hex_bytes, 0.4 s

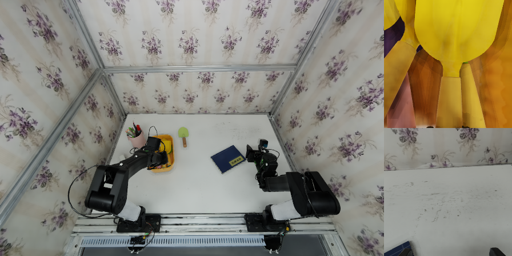R 345 755 492, 1 22 97, 100 5 -2, 59. L -175 826 450, 20 89 41, 95 -27 13, 20. Camera 877, -1 76 64, 100 1 0

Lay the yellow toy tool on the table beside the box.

80080080080080080053F9ACA735BA8047F97F7FFF
